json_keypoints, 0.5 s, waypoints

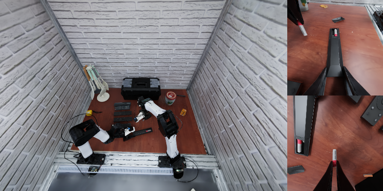R 332 -94 64, 0 6 -100, 81 58 4, 9. L 199 3 13, 23 -81 -54, -96 -27 0, 41. Camera -112 -102 932, 63 2 -77, 3 -100 -1
{"right": {"points": [331.6, -101.0, 184.3, 320.0, -102.5, 63.9, 343.6, -85.6, 65.0]}, "left": {"points": [172.0, 100.4, 77.8, 170.3, -5.1, 13.0, 228.5, 11.5, 12.8]}}

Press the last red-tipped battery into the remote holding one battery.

{"right": {"points": [294.5, -186.3, 176.9, 270.6, -130.8, 72.8, 289.1, -123.3, 74.5]}, "left": {"points": [172.0, 100.4, 77.8, 175.5, -3.6, 13.0, 223.3, 10.0, 12.8]}}
